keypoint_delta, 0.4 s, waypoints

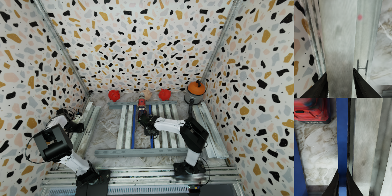R 26 839 398, 0 97 26, 100 0 2, 16. L -522 825 414, -1 97 23, 100 2 -3, 51. Camera 891, -1 74 67, 100 1 0

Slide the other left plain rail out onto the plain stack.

R501502500514500497482500496 L507428495498501507489496507
